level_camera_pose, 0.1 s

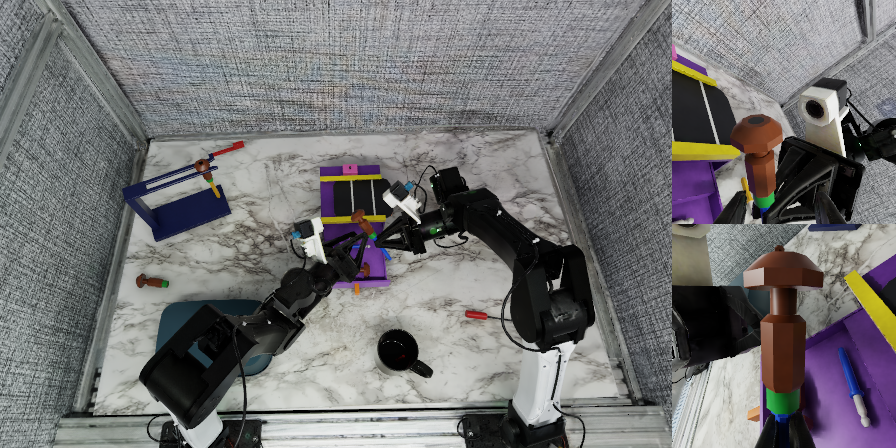R 94 799 348, -93 33 -18, 7 63 78, 8. L 40 759 337, 65 1 76, 49 -77 -41, 41. Camera 914, 0 90 44, 100 0 0
R523700337407533482507563578008 L510690334565501576549423459041

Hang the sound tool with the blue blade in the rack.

R523695336406530482504560580000 L510690334565501576549423459042
